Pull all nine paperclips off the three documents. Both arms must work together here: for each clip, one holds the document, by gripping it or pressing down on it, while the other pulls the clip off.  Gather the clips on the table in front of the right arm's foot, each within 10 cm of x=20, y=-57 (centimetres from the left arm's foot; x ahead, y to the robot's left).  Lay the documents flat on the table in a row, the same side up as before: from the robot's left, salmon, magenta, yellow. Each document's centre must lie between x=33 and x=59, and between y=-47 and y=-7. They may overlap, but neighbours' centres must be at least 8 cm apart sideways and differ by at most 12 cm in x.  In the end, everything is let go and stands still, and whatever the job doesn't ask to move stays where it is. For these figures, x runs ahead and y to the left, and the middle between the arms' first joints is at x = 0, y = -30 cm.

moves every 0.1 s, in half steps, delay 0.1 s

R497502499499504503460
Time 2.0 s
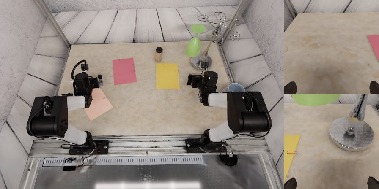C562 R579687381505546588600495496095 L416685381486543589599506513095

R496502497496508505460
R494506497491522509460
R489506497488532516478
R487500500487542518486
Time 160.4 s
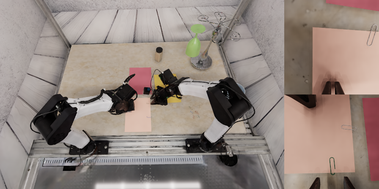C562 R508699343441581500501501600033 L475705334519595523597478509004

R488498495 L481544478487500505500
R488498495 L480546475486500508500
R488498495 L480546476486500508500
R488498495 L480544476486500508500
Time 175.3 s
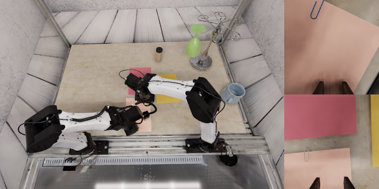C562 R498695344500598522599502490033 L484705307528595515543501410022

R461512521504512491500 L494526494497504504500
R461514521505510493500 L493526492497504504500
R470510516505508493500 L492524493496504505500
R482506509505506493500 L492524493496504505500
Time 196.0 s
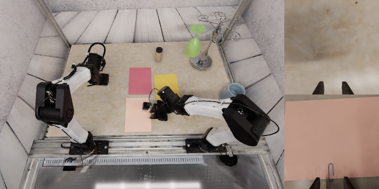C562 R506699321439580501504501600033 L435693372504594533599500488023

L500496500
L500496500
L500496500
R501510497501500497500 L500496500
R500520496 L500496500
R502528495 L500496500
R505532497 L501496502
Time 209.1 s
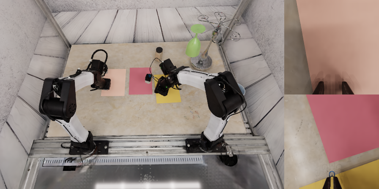C562 R516698357456589508533507594006 L436705372504595532599500488023

R529454487516514509500 L495562453474498503500
R534458484514514509500 L495562453474498503500
R552466470513518507500 L494562451474498503500
R532462483513514507500 L495562453474500503500
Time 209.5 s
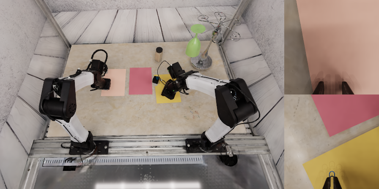C562 R526697352459590513541506591006 L436705372504595532599500488023

R533464482513514507500 L495562453474500503500
R539468479510514506500 L495562453474498503500
R557474467509518504500 L494562451474498503500
R538472477509512504500 L495562453474498503500
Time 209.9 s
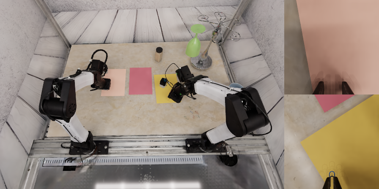C562 R536697348462591517550504587006 L436705372504595532599500488023

R535474477509510504500 L495562453474498503500
R540478474508512502500 L495562453474498503500
R558482464508514502500 L494562451474500503500
R536478474510508501500 L495562453474500503500
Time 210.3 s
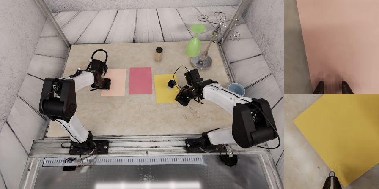C562 R546696343466592520559504581006 L436705372504595532599500488023

R528488480511504503500 L495562453474498503500
R523498483511500503500 L494562451474498503500
R524504480509500504500 L494562451474498503500
R515494490512500505500 L494562451474498503500
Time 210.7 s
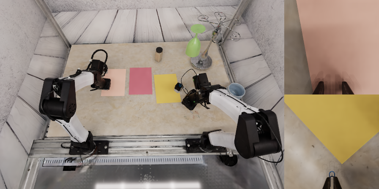C562 R554698338469593521564504576006 L436705372504595532599500488023

R504494498514496506500 L495562453474498503500
R496496502514494506500 L494562451474500503500
R493498504513492507500 L495562453474500503500
R490494510515492508500 L495562453474498503500
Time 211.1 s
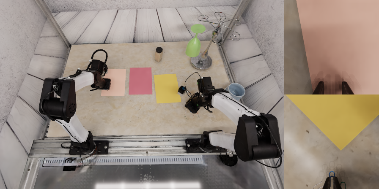C562 R558701335471594520566504575006 L436705372504595532599500488023

R489494513518492508500 L495562453474498503500
R486494512516492509500 L495562453474498503500
R484494513516492509500 L494562451474498503500
R483490516516492509500 L494562451474500503500
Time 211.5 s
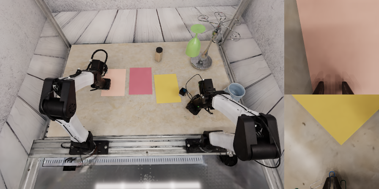C562 R560703334472594521566503575006 L436705372504595532599500488023

R482488517516494509523 L494562451474500503500
R479486516515494510523 L495562453474498503500
R477484517515494510515 L494562451474498503500
R477482517515494510500 L495562453474498503500
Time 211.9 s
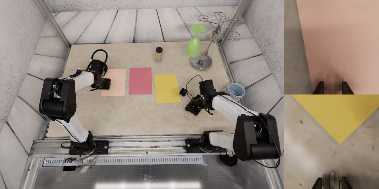C562 R561704334472594522566502575028 L436705372504595532599500488023

R478482514513494511500 L494562451474498503500
R478484514512494509500 L495562453474498503500
R478484514512494509500 L494562451474500503500
R477484512512492509500 L494562451474500503500
R478482514513492511500 L494562451474498503500
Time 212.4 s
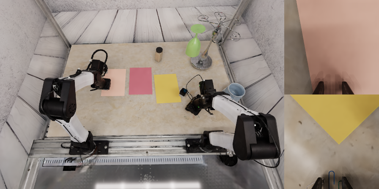C562 R561704334472593522566502575029 L436705372504595532599500488023

R478482514513492511500 L495562453474498503500
R476482515513494511500 L494562451474498503500
R475482513512494509500 L494562451474498503500
R475482513512494509500 L494562451474498503500
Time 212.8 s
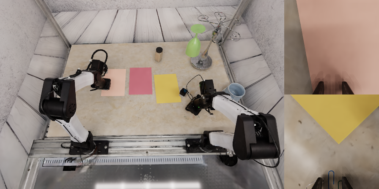C562 R561704334472593522566503575029 L436705372504595532599500488023

R475482513512494509500 L495562453474498503500
R478482514512494509500 L494562451472498504500
R478482514512494509500 L494562451474500503500
R478482514512494509500 L494562451474500503500
R476480515514494509500 L495562453474498503500
R476480515514494509500 L495562453474498503500
R480482513514496509500 L495562453474498503500
R480482513512496509500 L494562451474498503500
R479482511512496509500 L494562451474500503500
R481484510511496508500 L495562453474500503500
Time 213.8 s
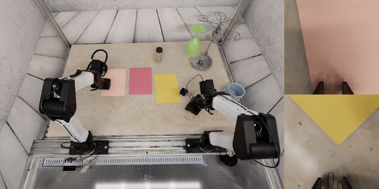C562 R561704335471593522566502576029 L436705372504595532599500488023

R481484510511496508500 L494562451472498504500
R481484510511496508500 L495562453474498503500
R482484509511496508500 L494562451474498503500
R482484509511496508500 L495562453474498503500
R482484509511496508500 L495562453472500504500
R482484509511496508500 L494562451472500504500
R482484509511496508500 L495562453474498503500
R484486509508496507500 L495562453474498503500
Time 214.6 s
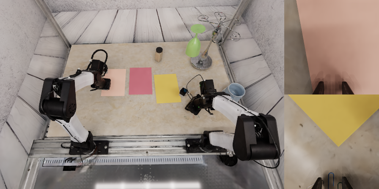C562 R560703335470592524565502576029 L436705372504595532599500488023

R488492507505496504500 L495562453474498503500
R492496502 L495562453474498503500
R495498503 L494562451472500504500
R496498502 L494562451472500504500
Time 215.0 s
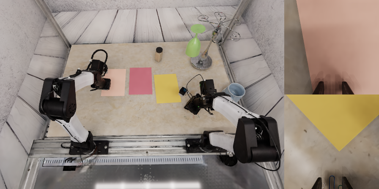C562 R559702336467591526564501577029 L436705372504595532599500488023

R496498502 L495562453474498503500
R496498502 L495562453474498503500
R496486502500502500500 L494552460479498502500
R496474502500504500500 L495542469481498503500
R506452494499512498511 L497516486489498501500
R515436490499518498511 L500488500497498499500
R535436472498522496507 L498466501498498501518
R553448451494522494500 L499444503500498500518
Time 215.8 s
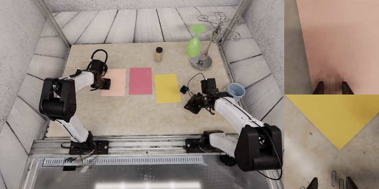C562 R558695335467590529566500575039 L436705372504595532599500488027

R558466444489520492500 L499436507504498500510
R553472442487516493500 L490438485
R548474445488510495500 L481452456
R535480459491506496500 L473466428
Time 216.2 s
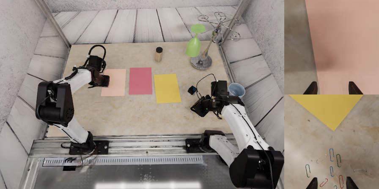C562 R566690328472591532575500566040 L435695372504594535599500488040

R517484473494500497500 L468482411494500501500
R501490486495496498500 L469492408491502500500
R500490496 L470494407491502500500
R502488499 L472492410493502499500
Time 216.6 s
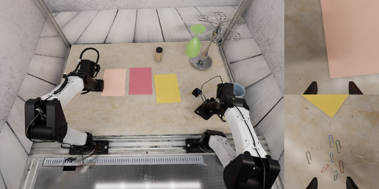C562 R570689324474592530577501564040 L430689360503593536599500490040

R501488502 L473490408493502499500
R502488504 L484498436493504499500
R502488504 L483500434491504500500
R502488504 L482500428490504499500
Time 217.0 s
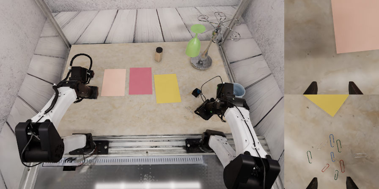C562 R569689324474592529577502564040 L425686348503593537599501490040

R502488504 L476498413490502499500
R502488504 L485496433493504499500
R502488504 L489500438492506498500
R502488504 L491506441489506497500
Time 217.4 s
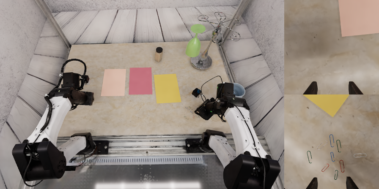C562 R570688324474592530576501564040 L421683339502593537600501490040

R501494502 L488506440489504497500
L495504448492504498500
L497506456492504498500
L501508463492504498500
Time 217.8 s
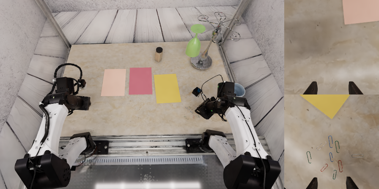C562 R570687325474592530576500565040 L418681331502593537600501490040

L499508469492504498500
L501508472491504496500
L500508475491504496500
L500508475494504497500
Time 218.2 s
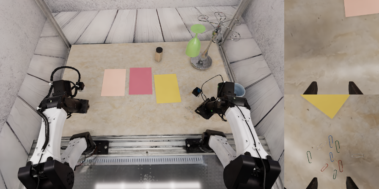C562 R570687324474592530576501565040 L417681327502593536599501490040

L501506477494504497500
L502506483495502496500
L505508488494502497500
L507510492494502497500
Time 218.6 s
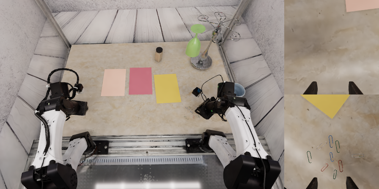C562 R570687324474592530576501565040 L416680325502594535599501490040

L506508494495502496500
L507508496495502496500
L507508496495502496500
L505508497495502496500
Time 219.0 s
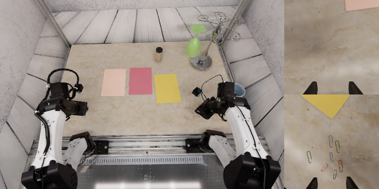C562 R570687324474592530576501565040 L417681324503594535599501489040

L505508497495502496500
L505508497495502496500
L505508497
L504508495495500496500
L504508495
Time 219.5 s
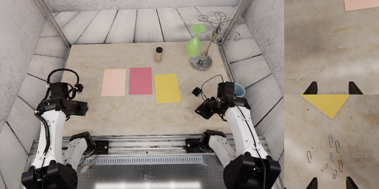C562 R570687324474592530576501565040 L417681324503594535599501489040

L505508497
L505508497
L505508497
L505508497
L505508497
L505508497
L505508497
L505506497
L504504498
hold
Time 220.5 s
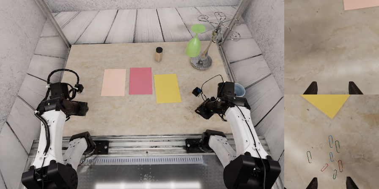C562 R570687324474592530576501565040 L417681324504594535599500488040

hold
hold
hold
hold
